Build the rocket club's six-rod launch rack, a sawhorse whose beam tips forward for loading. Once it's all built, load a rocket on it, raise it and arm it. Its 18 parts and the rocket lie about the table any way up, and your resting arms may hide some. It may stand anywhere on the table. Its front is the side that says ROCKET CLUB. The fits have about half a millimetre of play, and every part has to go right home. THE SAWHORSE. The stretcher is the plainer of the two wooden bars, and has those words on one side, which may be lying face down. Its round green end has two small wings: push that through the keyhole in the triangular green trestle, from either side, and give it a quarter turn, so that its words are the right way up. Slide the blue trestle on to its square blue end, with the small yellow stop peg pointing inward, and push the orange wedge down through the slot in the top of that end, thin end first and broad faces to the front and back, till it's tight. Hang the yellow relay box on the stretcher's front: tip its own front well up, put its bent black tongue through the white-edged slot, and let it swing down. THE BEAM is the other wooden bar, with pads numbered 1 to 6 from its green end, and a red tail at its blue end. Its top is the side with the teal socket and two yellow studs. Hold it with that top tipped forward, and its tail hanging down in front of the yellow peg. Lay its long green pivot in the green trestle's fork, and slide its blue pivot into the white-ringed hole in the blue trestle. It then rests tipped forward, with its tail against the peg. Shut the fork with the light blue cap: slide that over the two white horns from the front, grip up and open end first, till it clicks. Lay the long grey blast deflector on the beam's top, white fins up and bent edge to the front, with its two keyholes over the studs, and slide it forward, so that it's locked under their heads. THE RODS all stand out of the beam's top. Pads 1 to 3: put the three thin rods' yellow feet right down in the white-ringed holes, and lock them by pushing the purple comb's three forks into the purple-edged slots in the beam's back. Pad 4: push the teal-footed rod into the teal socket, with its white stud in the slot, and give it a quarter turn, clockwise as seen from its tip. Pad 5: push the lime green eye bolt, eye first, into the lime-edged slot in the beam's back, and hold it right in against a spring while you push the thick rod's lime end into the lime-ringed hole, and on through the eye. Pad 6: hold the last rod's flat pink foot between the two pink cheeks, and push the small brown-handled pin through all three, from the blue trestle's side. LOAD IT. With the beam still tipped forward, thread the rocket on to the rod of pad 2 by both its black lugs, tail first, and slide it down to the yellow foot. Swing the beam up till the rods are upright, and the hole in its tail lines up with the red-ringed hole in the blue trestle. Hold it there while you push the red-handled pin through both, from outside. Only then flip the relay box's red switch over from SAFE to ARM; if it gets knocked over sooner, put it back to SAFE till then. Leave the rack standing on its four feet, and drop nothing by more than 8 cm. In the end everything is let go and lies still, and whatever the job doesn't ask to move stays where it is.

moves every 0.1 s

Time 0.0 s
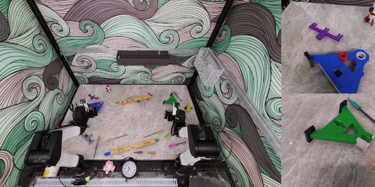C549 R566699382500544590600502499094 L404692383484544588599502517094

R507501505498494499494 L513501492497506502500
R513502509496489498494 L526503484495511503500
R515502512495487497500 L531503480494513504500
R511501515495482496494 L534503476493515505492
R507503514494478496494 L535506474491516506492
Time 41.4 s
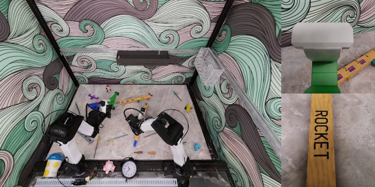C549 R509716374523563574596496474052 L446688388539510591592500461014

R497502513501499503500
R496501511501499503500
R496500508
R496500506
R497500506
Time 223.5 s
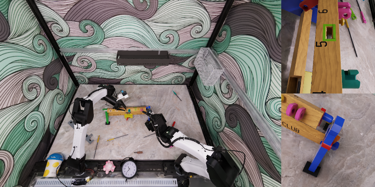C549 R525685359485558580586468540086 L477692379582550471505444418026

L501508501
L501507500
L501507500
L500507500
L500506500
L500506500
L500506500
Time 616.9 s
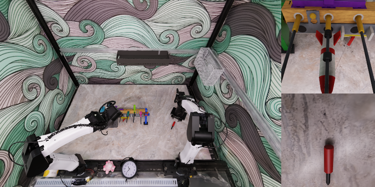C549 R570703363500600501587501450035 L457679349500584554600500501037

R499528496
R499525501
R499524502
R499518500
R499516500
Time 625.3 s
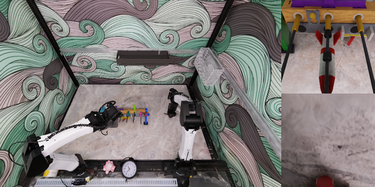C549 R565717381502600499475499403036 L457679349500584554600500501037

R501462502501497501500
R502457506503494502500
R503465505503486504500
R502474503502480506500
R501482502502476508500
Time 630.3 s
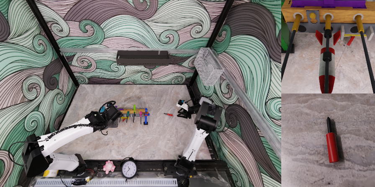C549 R577706380431571515533512594036 L457679349500584554600500501037

R496495507521489506500
R495495507515493506500
R495495506509497506500
R495496506506499505500
R495496505504500505500
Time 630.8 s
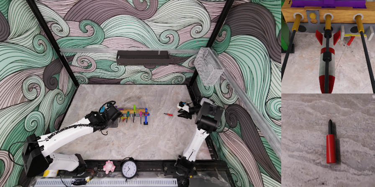C549 R578705380429568518525500597036 L457679349500584554600500501037

R494496505504500505500
R496497504503501505500
R497498503502501504500
R498499502
hold
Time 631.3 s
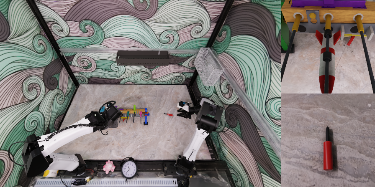C549 R576705381426564521525498597036 L457679349500584554600500501037

hold
hold
hold
R490509502499499499500
R482517504
R482517504
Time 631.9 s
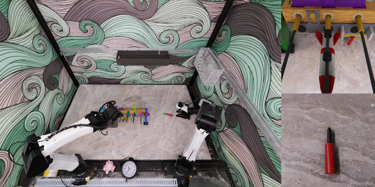C549 R574708381425564520525499597036 L457679349500584554600500501037

R481516507
R486514510
R487513509
R490509508
R491507507
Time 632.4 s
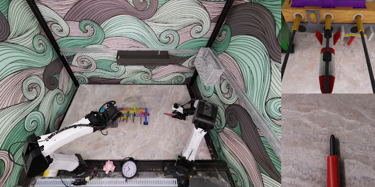C549 R568713382426564519524499597036 L457679349500584554600500501037

R493506507
R492507506
R491507505
R491507505
R491506505
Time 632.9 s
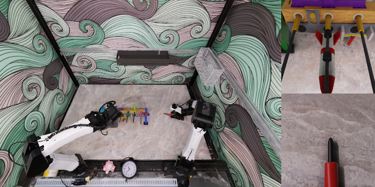C549 R566715383426564520524498597036 L457679349500584554600500501037

R492505505
R494503504
R496502503
R497501503
R497500502
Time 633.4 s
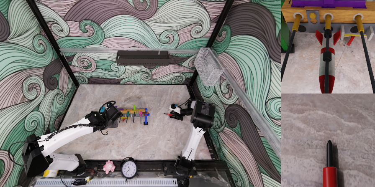C549 R565716384426564520525498597036 L457679349500584554600500501037

R497500502
R497500502
R497500501
R498500501
hold
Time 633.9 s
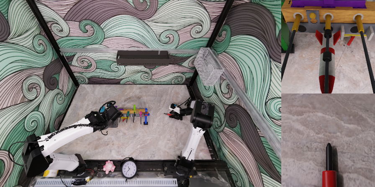C549 R564716384426564520525498597036 L457679349500584554600500501037

hold
R500500500500500500463
R500500500500500500463
R500500500500500500485
R500500500500500500487
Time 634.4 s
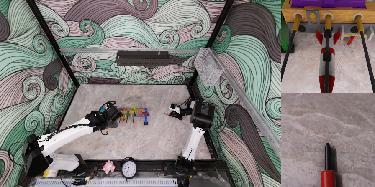C549 R564716384426564520525499597013 L457679349500584554600500501037

R500500500500500500487
R500500500500500500487
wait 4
R500486500
R500471500
R491466497505497499490
R482462496511495498490
R472465494518492497490
R466472493522491497490
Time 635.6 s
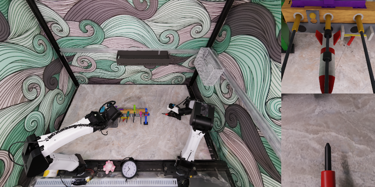C549 R557710380425563519520494598013 L457679349500584554600500501037

R466478495525491496490
R467479499527491496490
R468477502529491496490
R471476506529492496490
R481479508524495497490
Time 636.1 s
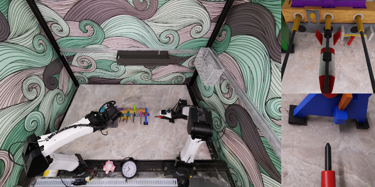C549 R542707373424561523506471596013 L457679349500584554600500501037

R485480510521496497490
R487482510519497498490
R486482507517497498490
R487482507516498498490
R492482509514499498490
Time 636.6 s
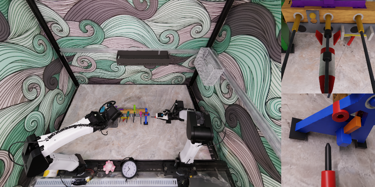C549 R535705372423558527500458591013 L457679349500584554600500501037

R494484510511500498490
R495486510509501498490
R494488509508501498490
R494488508507501498490
R495488509507502498490
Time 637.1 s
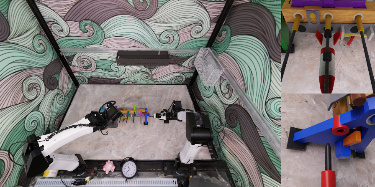C549 R531704372422556527499455589013 L457679349500584554600500501037

R499488509507502498490
R502489509507503497490
R504489510507503497490
R504489509507502497490
R503489509507502497490
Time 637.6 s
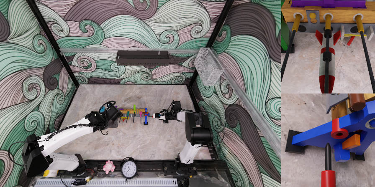C549 R530704372422556528499454589013 L457679349500584554600500501037

R503489509507502497490
R503490508506502498490
R502494505504501498490
R501499502
hold
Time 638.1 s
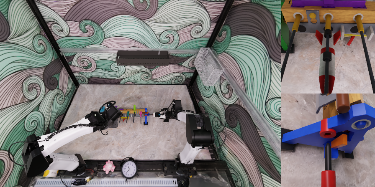C549 R531701374424556533500449586013 L457679349500584554600500501037

hold
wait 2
L500495507502497494500
L501490513504493487500
L502485517507490481500
L501480520508487477500
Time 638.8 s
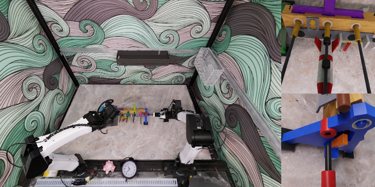C549 R531701374424556533500449586013 L457677352505582557599490506037

L502477520509487475500
L503475522510488474500
L503474521510488474500
L502472521510489474500
L502468521511489474500
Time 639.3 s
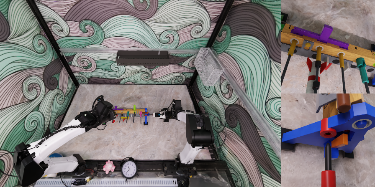C549 R531701374424556533500449586013 L456670358515574566592465518037

L500467521512490473500
L499464520513491473500
L497462520513491473500
L496458519514492473500
L495456518515493473500
